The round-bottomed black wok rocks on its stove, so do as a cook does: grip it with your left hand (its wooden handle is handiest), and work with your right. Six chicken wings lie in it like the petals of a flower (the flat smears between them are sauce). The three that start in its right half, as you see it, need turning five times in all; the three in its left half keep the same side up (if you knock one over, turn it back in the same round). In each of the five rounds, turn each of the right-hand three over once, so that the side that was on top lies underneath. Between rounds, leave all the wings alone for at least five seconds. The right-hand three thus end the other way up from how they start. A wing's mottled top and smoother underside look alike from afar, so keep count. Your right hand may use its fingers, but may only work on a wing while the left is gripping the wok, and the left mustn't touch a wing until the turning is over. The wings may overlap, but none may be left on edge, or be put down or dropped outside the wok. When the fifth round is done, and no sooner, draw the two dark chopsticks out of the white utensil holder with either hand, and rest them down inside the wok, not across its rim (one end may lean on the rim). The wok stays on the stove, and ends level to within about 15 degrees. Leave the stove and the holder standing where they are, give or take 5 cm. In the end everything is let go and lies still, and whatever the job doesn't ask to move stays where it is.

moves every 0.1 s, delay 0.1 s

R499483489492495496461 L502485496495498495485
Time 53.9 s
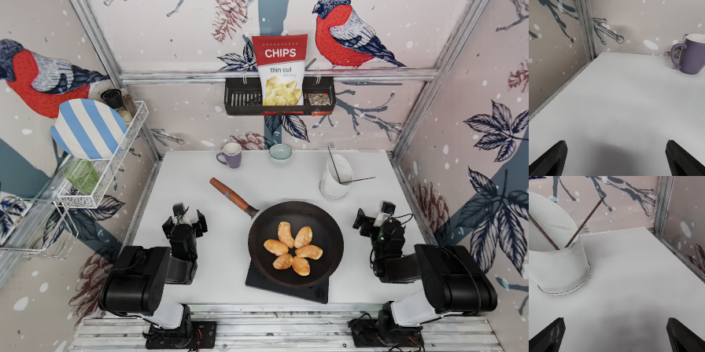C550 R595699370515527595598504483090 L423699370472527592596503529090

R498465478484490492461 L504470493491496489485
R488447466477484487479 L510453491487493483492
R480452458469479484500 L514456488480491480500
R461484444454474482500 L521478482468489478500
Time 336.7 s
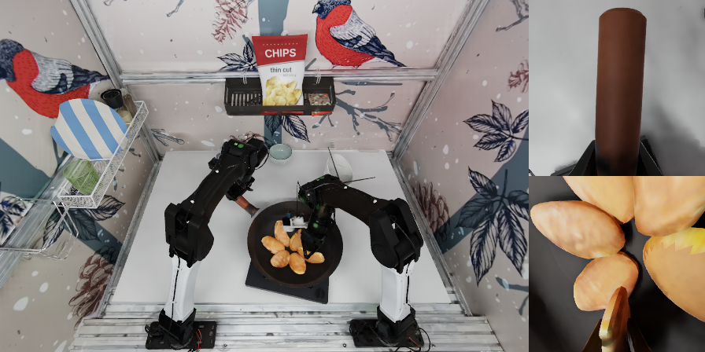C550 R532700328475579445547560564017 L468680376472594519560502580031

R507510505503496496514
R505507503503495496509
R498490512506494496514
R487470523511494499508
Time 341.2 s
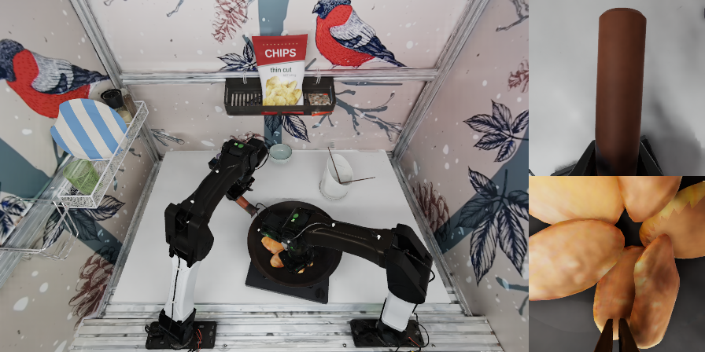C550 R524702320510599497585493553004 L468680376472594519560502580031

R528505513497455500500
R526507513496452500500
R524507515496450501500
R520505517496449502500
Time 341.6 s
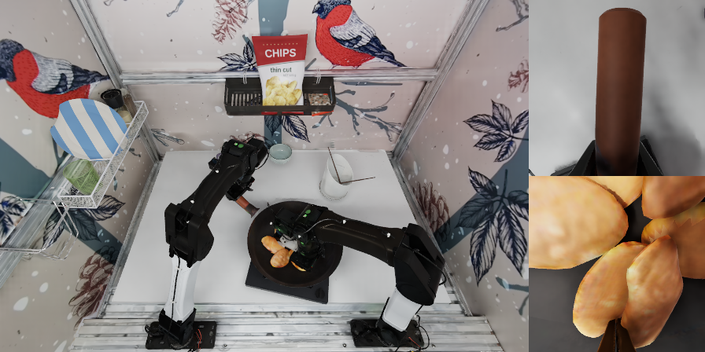C550 R532703323510599495553499585000 L468680376472594519560502580031

R515501519497451503500
R514500518497453502500
R509495510498468501500
R503490503500483500500
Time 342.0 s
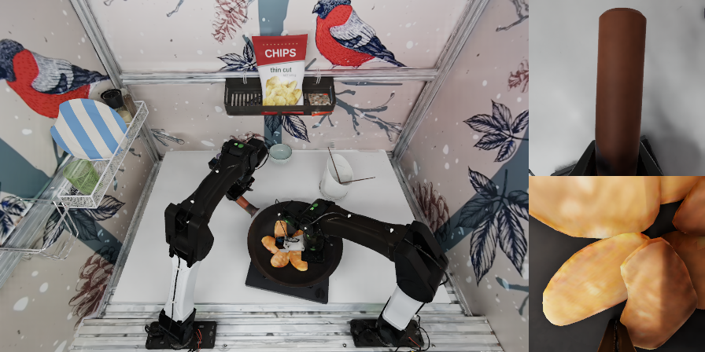C550 R537704328509599495511504599000 L468680376472594519560502580031

R499482500501493500500
R497476500
R494482503503500500540
R492490506505501499540
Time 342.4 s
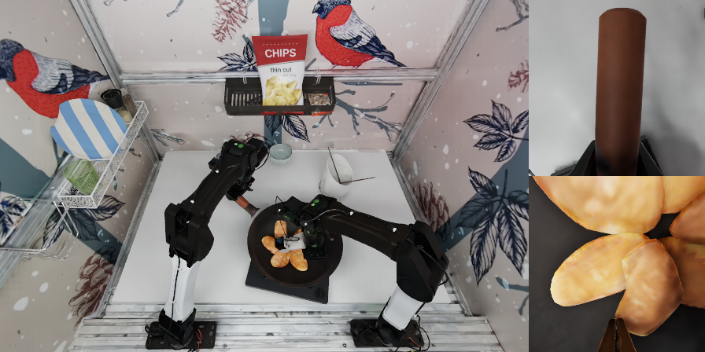C550 R536700329509600496501504600009 L468680376472594519560502580031

R492498509506503498531
R490502512507504498510
R493502511506504498505
R495500509505504500500
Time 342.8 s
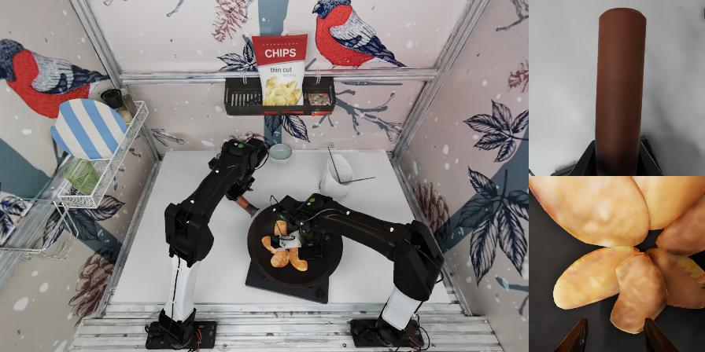C550 R533699330510600499500501600049 L468680376472594519560502580031

R498498507504504501500
R498498506503503501500
R498498505503503501500
R498498505503503501500
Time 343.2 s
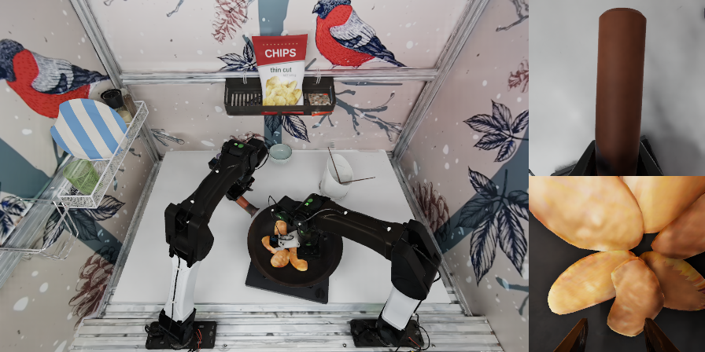C550 R532699331510599501501499600049 L468680376472594519560502580031

R498498505503502501500
R499498504
R499499502
hold
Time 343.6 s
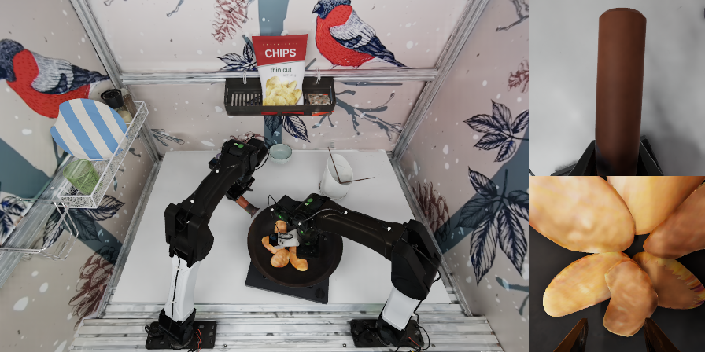C550 R532699332510599503503497600049 L468680376472594519560502580031

hold
hold
hold
R505497499502501502494
R509494499505503505494
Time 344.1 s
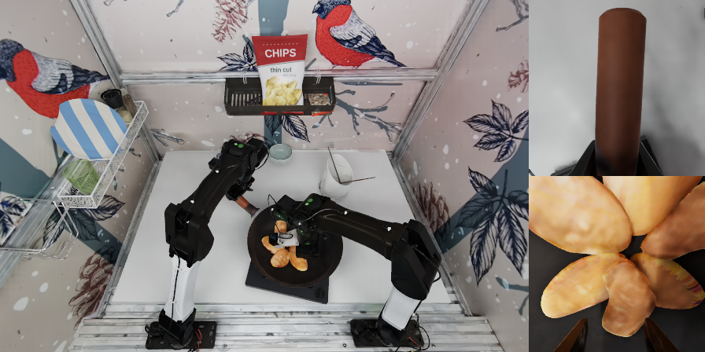C550 R532699332510599503503496600049 L468680376472594519560502580031

R509495498504503505490
R508498499503502503493
R505505501
R506512500
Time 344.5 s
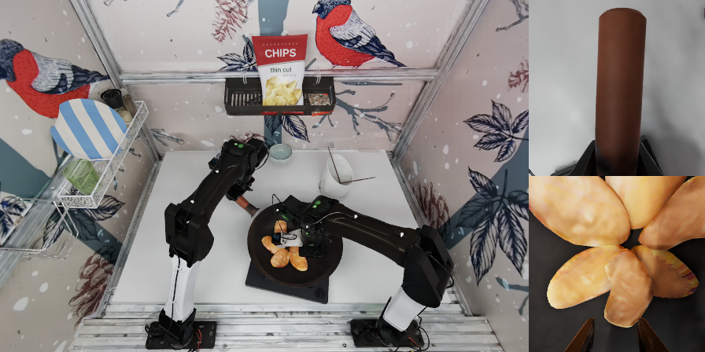C550 R533697332505600508504492600037 L468680376472594519560502580031

R508515499
R508516500
R508516501
R508515502
